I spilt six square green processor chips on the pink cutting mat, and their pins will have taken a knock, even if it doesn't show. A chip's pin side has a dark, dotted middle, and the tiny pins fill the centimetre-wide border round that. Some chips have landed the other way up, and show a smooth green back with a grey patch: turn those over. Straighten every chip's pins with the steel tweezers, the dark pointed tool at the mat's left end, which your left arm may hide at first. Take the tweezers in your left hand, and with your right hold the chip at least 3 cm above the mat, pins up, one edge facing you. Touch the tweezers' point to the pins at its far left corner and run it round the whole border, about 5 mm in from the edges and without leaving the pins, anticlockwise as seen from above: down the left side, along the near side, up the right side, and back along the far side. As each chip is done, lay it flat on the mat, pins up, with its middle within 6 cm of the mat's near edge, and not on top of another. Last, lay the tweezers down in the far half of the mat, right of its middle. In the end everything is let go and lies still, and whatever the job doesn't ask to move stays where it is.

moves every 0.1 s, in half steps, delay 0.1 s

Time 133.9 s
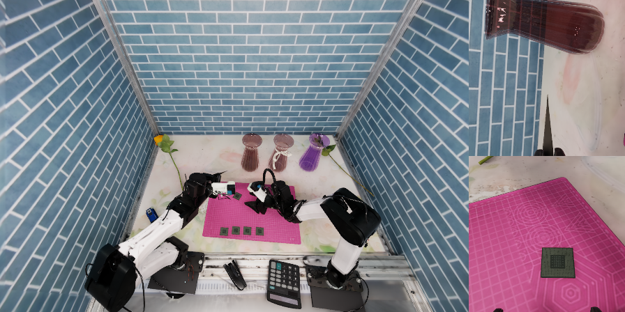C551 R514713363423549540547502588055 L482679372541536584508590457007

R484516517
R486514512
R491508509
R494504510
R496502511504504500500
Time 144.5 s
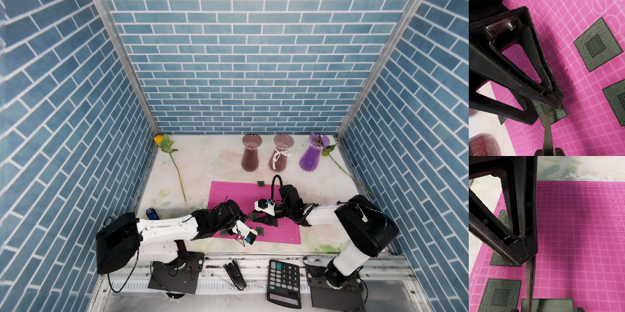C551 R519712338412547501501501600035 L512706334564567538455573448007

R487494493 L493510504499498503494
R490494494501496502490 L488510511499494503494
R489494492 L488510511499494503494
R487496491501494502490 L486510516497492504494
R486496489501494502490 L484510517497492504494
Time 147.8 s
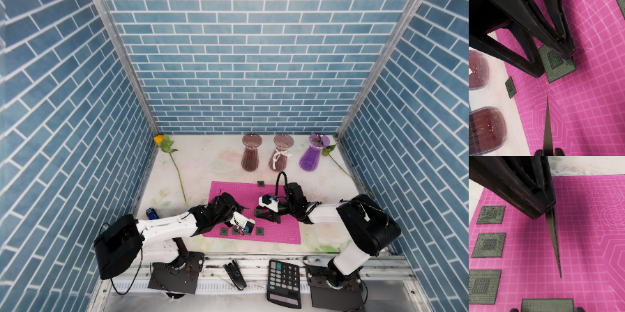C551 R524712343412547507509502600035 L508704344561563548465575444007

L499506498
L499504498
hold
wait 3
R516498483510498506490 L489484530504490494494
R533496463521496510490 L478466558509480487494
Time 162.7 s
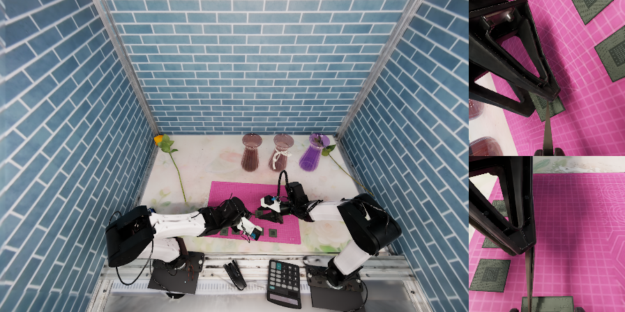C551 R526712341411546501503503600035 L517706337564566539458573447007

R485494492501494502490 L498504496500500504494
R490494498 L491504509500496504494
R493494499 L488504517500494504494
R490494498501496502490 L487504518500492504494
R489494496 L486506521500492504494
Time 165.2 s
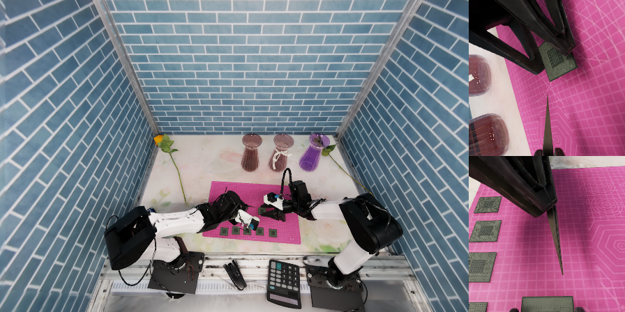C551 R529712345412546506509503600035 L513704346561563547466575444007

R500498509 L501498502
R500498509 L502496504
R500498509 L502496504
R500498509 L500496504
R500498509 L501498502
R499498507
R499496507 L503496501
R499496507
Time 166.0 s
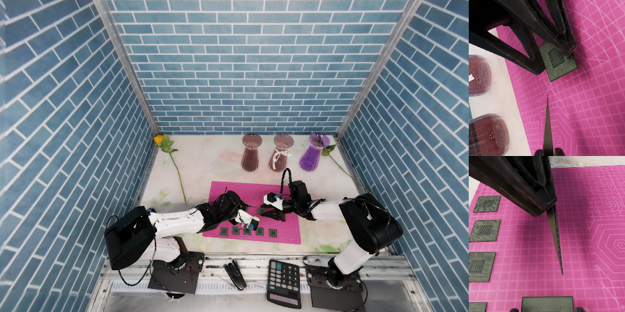C551 R530712346412547507509503600035 L513704346561563548466575444007

R498496505
R499498503
hold
hold
R521500480509494504490
R542502459517490507490
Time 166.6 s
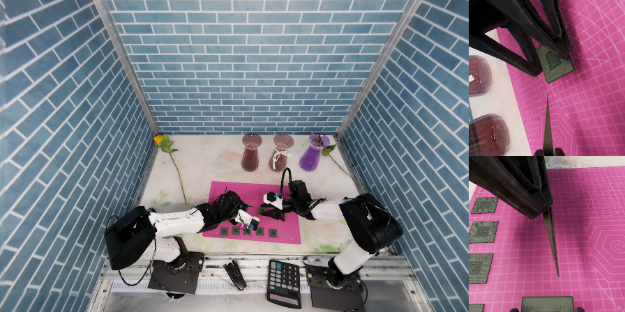C551 R529712346412547507510502600035 L513704346561563548466576444007

R574514415517488507490 L516486523489488483494
R594526385513488507490 L532474546478478466494
R590528381511488508490 L544478556465464453494
R579526386506488508490 L549484556456456444494
R561524404503488510490 L546494542450456442494
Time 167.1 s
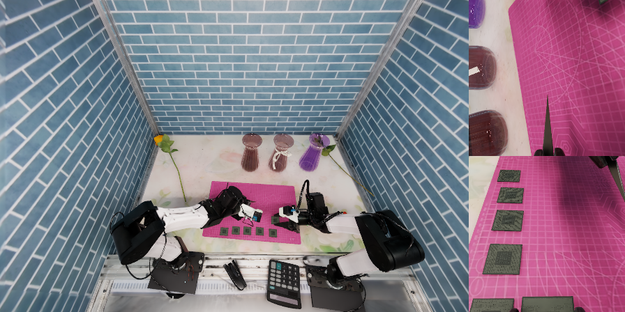C551 R547715333412545514511491599035 L518703353563560549485572432007

R550522417500490509490 L541500537448454441494
R534526429493490508490 L536500536448454441494
R519530436487492509490 L536498536450454440494
R504528442480494510490 L533498539451452439494
R498524447476496510490 L531500543452448441494
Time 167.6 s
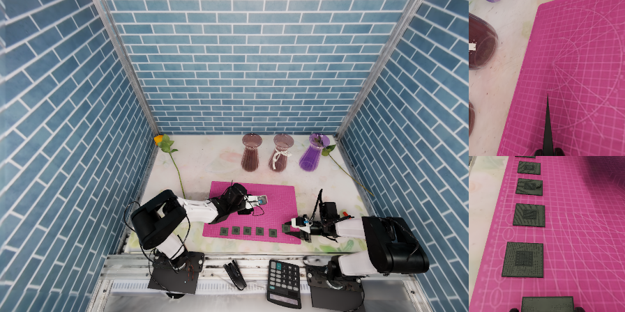C551 R556720327412545514511489599035 L524707358566555550525547415007

R493516452476496510490 L531502543452448441494
R493514456474498511490 L532504542452448441494
R493514454474498511490 L538510539455452442494
R493512454474498511490 L543518536457456446494
R494512465481498507517 L542530535471470461494
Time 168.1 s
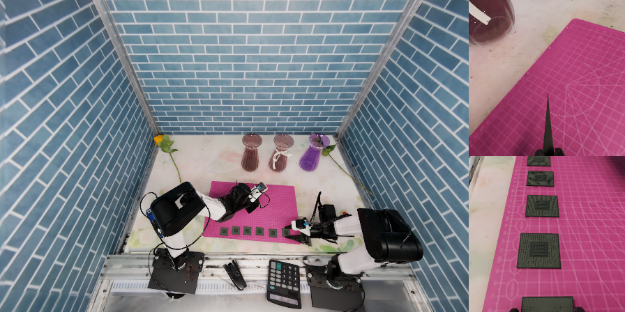C551 R556722324411544511510496599035 L530712365567551554558510419007

R496510475487498502517 L541538533486482476494
R497506472487498502516 L531536522495492487494
R498500470488498504500 L521534514499496494494
R499486476496498504500 L508524507
R499474480504498503500 L502518504501496497494
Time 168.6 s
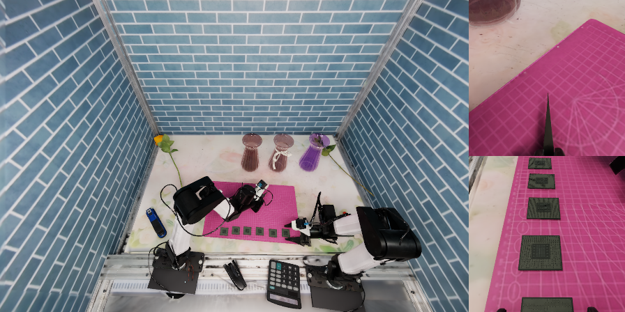C551 R555722324410543511510496599051 L535720368567550555564500423007

R498452487501498502500 L500516500
R497438490493498499500 L496520497
R498438501491498500500 L494526496498498501494
R501448506493498499500 L490532494496498504494
R500480491487500500500 L492524493496500504519
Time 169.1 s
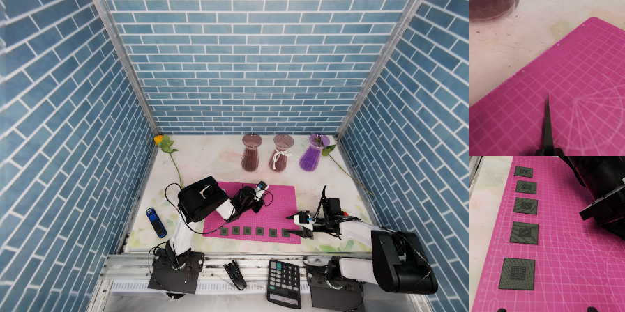C551 R556708330411542517510482598051 L535722369567549556564500423007

R501500479483500502500 L494518492496502504519
R498510474483500502500 L493514495496500502515
R499510476485498501500 L494508496498498501500
R498510479485498501500 L495492498501498497500
R499510480487500500500 L497474499502498495500
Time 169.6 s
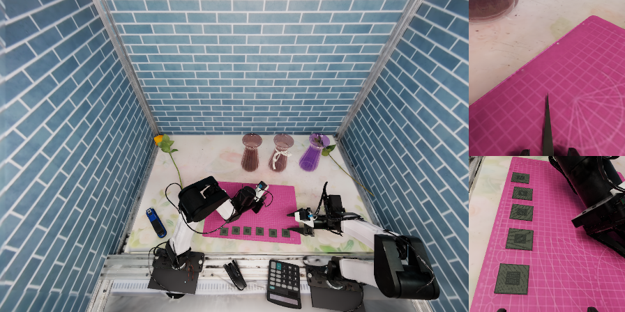C551 R556707330411542516510485598051 L535722369567549556564500423024

R499508485489500501500 L479470486498498501500
R498506487494498501500 L461466473495498507500
R500506491 L458456465494500505500
R499506494 L462458465496502504500
R500502496 L469472469496502504500
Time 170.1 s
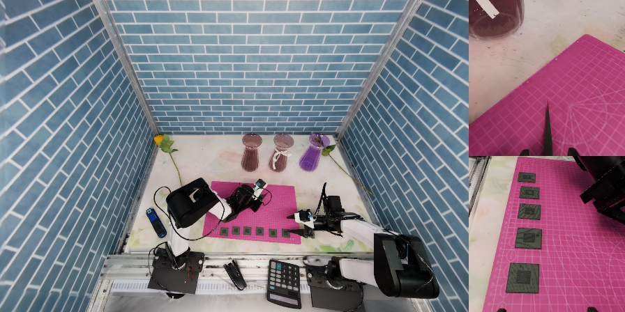C551 R556708328411543513510489599051 L533711367569545557564500423024

L469486471496502504500
L476504474494502505500
L480514479493502508500
L485520483493502508500
L487520484493502508500
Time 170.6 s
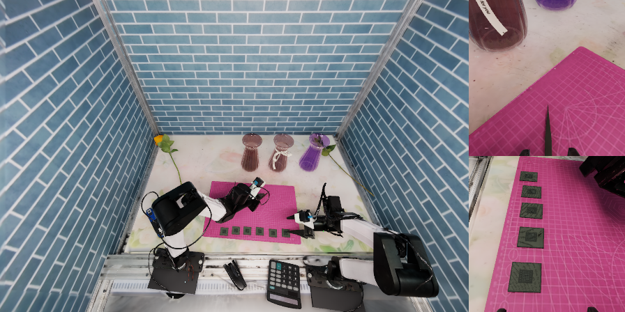C551 R556708328411543513509489599051 L530707365569545557564499423024

L488516486494502505500
L488514486494502505500
L492512488
L494508492
L498506496
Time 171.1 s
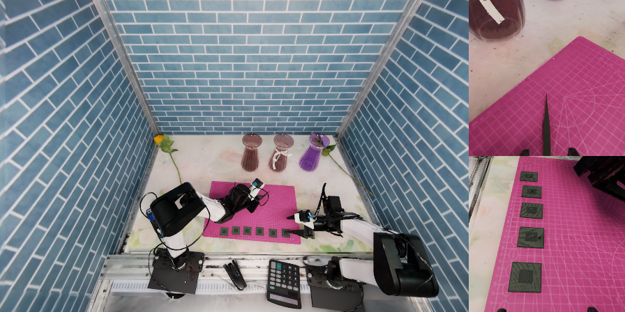C551 R556708328411543513509489599051 L529708363568548555563499423024

L498504496
hold
hold
hold
hold
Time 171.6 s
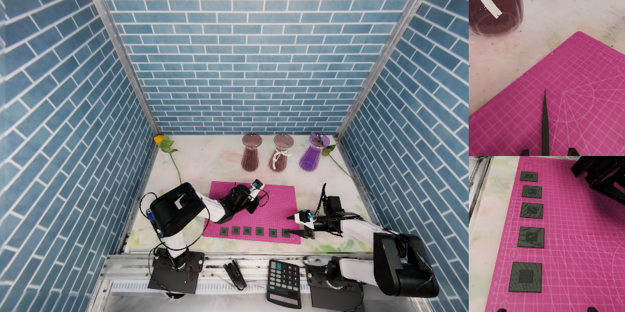C551 R556708327411543513509489599051 L529709363568549555563499422024

hold
hold
hold
hold
hold
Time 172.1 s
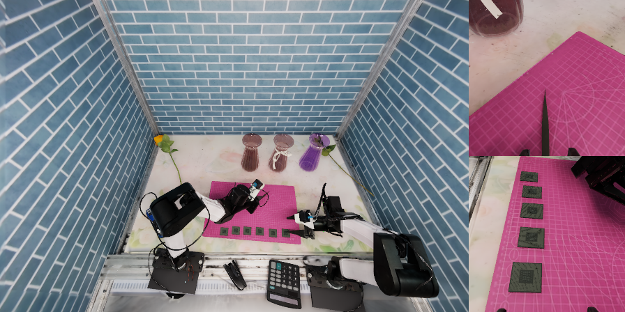C551 R556708327411543513509489599051 L529709363568549555563499422024

hold
hold
hold
hold
hold
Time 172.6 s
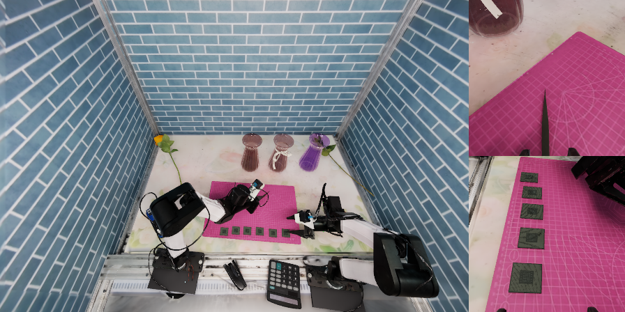C551 R556708327411543513509489599051 L529709363568549555563499422024

done
